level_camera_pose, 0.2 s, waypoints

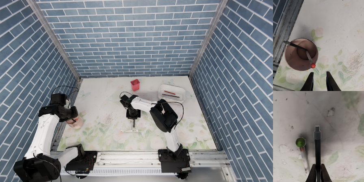R -45 852 396, 1 100 0, 100 -1 -3, 7. L -448 714 363, -9 92 38, 92 -7 39, 25. Camera 882, -2 79 62, 100 3 0
R489713349501600500600499497007 L388679341491592538592493539025

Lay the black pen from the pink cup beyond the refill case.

R488716348501600499600499498001 L385678336488591540593496537026
